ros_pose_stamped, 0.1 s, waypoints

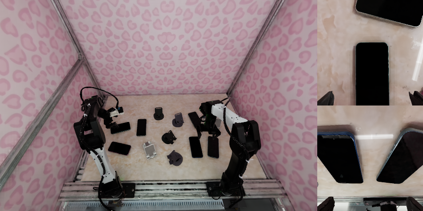R 272 -242 91, -33 1 -94, -3 -100 0, 90. L 406 363 99, 12 -43 -90, -96 -27 1, 90. Camera -113 57 885, 64 1 -77, -1 -100 -2
right_pose: {position: {x: 0.2720, y: -0.2418, z: 0.0906}, orientation: {x: -0.986, y: 0.013, z: 0.168, w: 0.002}}
right_gripper: {position: 0.0898}
left_pose: {position: {x: 0.4063, y: 0.3631, z: 0.0988}, orientation: {x: 0.777, y: -0.586, z: 0.181, w: 0.140}}
left_gripper: {position: 0.0904}

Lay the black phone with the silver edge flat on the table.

right_pose: {position: {x: 0.2717, y: -0.2419, z: 0.0913}, orientation: {x: -0.986, y: 0.010, z: 0.165, w: 0.001}}
right_gripper: {position: 0.0908}
left_pose: {position: {x: 0.4061, y: 0.3637, z: 0.0977}, orientation: {x: 0.775, y: -0.590, z: 0.180, w: 0.138}}
left_gripper: {position: 0.0907}
